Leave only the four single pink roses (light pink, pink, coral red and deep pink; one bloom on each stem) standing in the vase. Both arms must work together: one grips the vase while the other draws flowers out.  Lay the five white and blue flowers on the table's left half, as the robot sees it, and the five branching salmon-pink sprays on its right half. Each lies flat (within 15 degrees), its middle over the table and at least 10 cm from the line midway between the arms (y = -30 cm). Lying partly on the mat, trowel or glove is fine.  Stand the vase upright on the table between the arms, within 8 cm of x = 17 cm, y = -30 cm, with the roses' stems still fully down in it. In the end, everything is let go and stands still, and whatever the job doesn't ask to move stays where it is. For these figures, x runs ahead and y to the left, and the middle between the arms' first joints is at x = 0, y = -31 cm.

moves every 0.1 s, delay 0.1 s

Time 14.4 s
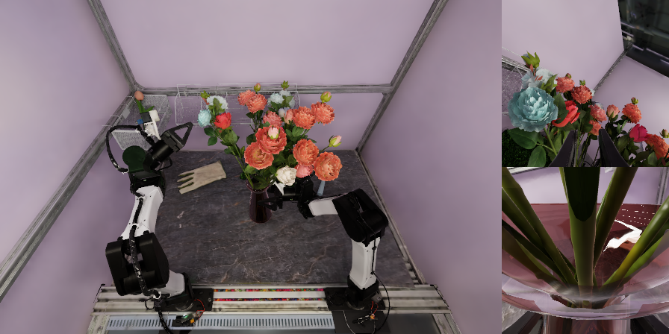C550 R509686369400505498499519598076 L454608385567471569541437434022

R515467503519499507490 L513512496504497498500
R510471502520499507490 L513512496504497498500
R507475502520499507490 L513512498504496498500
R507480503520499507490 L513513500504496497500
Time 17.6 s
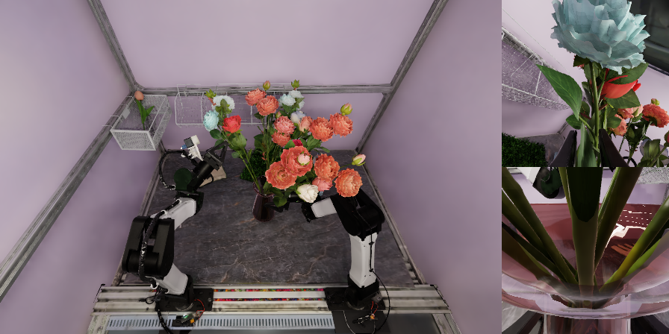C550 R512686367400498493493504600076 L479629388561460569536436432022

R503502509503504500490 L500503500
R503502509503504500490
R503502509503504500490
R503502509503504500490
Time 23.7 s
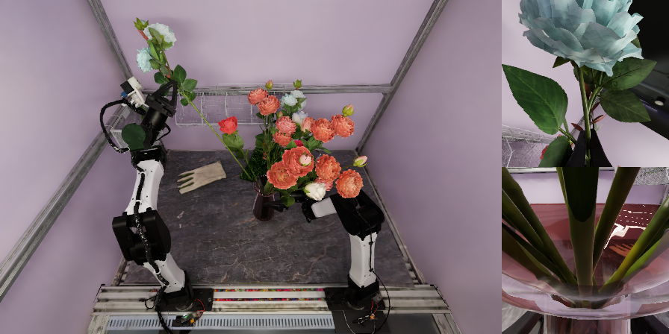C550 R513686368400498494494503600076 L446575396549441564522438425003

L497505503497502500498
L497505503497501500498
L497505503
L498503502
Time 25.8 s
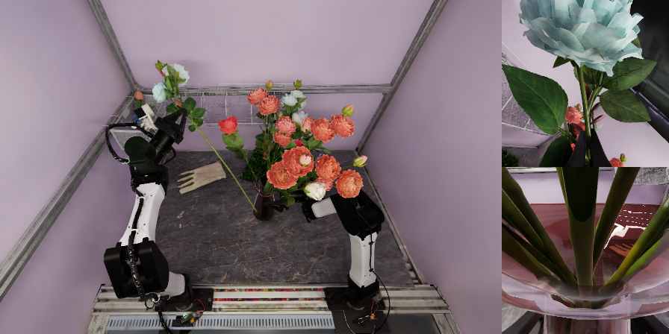C550 R513686368400498494494503600076 L450599390548468582521414453003

L513523486495499504498
L513523486495499504498
L511526487495499505498
L512534487493500505498
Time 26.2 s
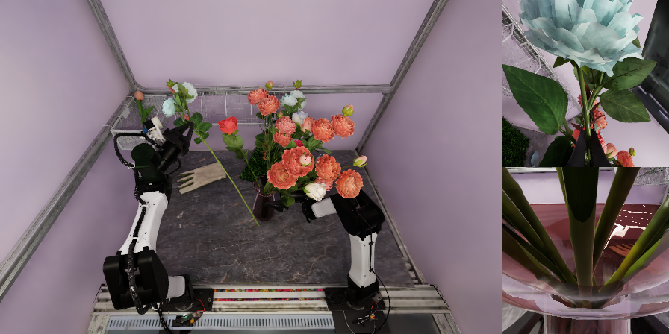C550 R513686368400498494494503600076 L453611388549478585523410464003

L510525488495500505498
L510526488496500505498
L510527487496500505498
L511533486494501506498
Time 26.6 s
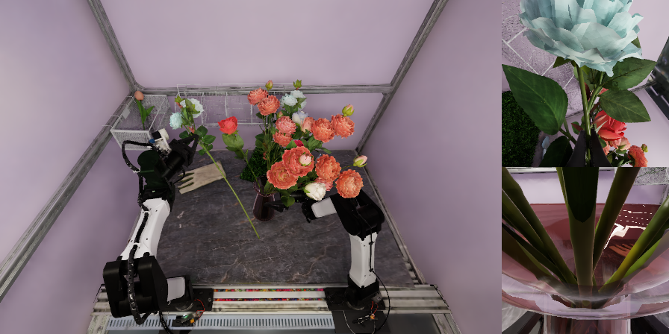C550 R513686368400498494494503600076 L455624386549489586525407474003

L509524488496501505498
L507525489496500505498
L507528488496501506498
L507534487495501506498
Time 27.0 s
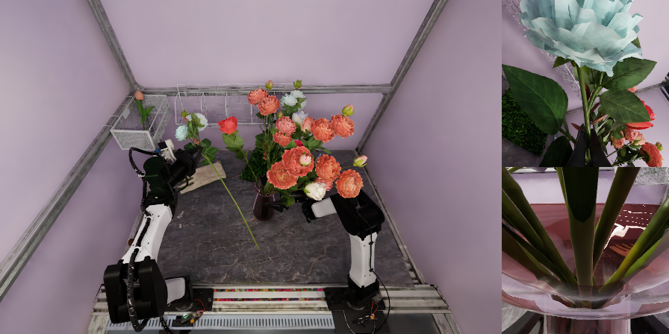C550 R513686368400498494494503600076 L456634384550499587527405483003

L506524489497501506498
L505525489497501506498
L503526490496500507498
L502533489495500507498
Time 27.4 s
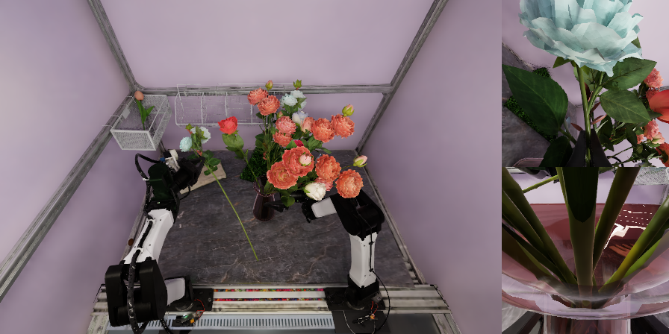C550 R513686368400498494494503600076 L457647383550509586529405493003

L501526491496500506498
L498527493496500507498
L494528495495499508498
L491535496493499508498
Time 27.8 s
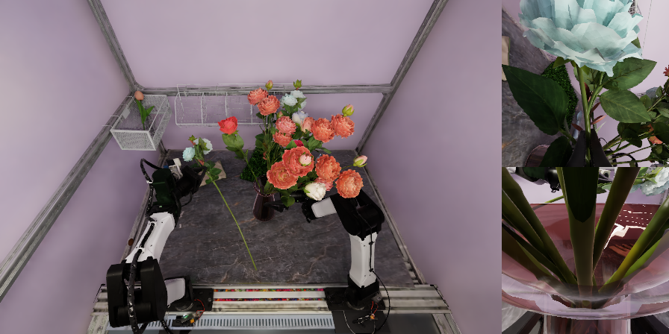C550 R513686368400498494494503600076 L457659380549521585534406503003

L491531497494499507498
L487534501493498507498
L483534504493498508498
L478538506492497509498
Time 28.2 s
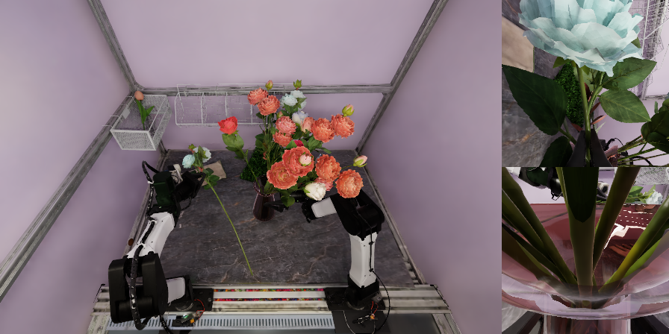C550 R513686368400498494494503600076 L452670380546532583538408514003

L482529505494498508498
L481523508495498508498
L477518511496498509498
L470519516496498510498
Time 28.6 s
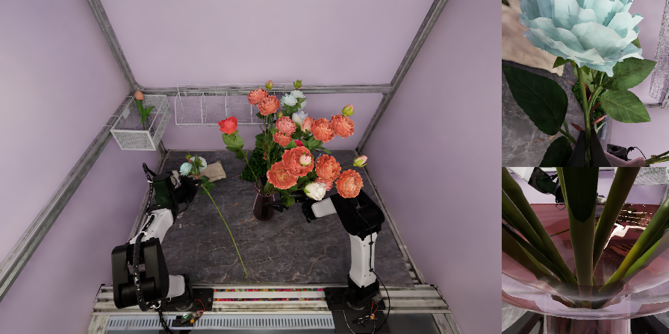C550 R513686368400498494494503600076 L446682382541544580541413526003

L476513514498498509498
L476513514498499508498
L475513515498499508498
L468515519498499509498
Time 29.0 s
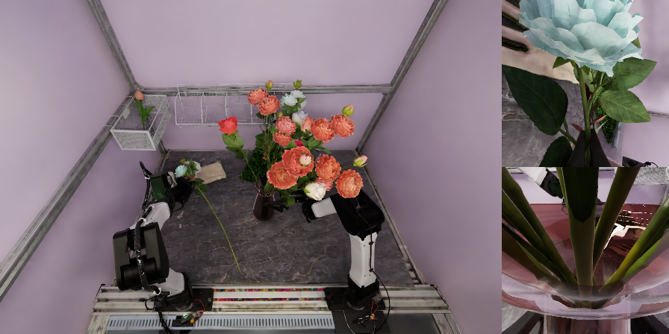C550 R513686368400498494494503600076 L437690386536552578545417534003

L467518519498499509498
L469519518498499509498
L476519514499500508498
L482517512501501507498
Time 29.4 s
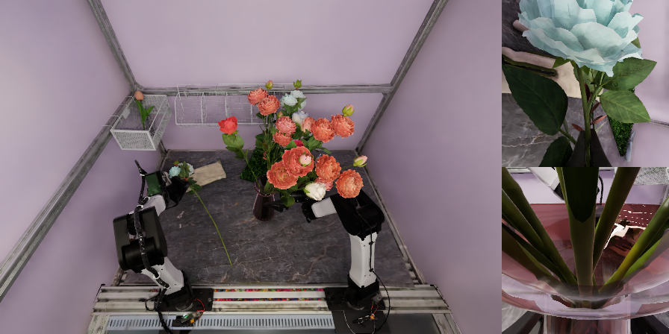C550 R513686368400498494494503600076 L426698391531558575548422541003

L490508508502502505498
L494498508504502505498
L496489508506502505498
L497487508506502504498
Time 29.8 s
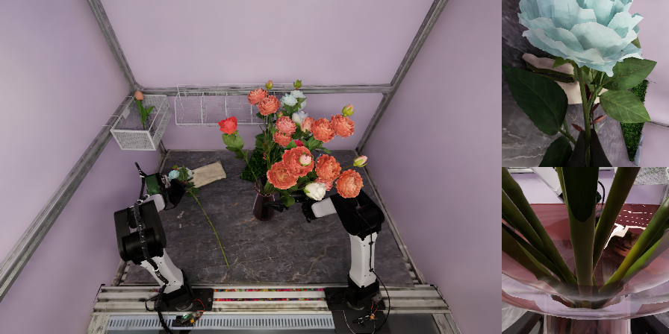C550 R513686368400498494494503600076 L425703391530561573549424543003

L497489507506501504521
L497489507506501504521
L498489507505501503515
L498491505504501502500
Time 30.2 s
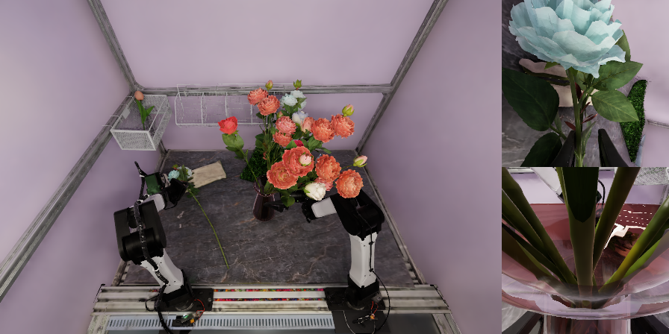C550 R513686368400498494494503600076 L424702392530560575551424541022

L499494503503500502500
L500497501
L498494492
L495489483
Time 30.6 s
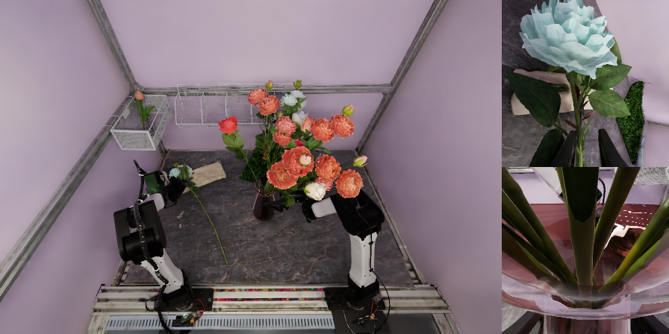C550 R513686368400498494494503600076 L423701393529558576552424538022

L491481470
L491477460
L499488466496502497500
L507501476495503496500
